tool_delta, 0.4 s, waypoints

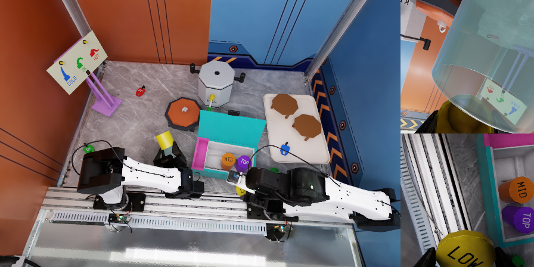R 167 734 173, -37 90 21, 32 -9 94, 58. L -107 752 334, -18 19 96, -88 41 -25, 56. Camera 913, 2 89 46, 100 -2 0

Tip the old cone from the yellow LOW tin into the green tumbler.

R500500500500500500497 L499498499501499503494
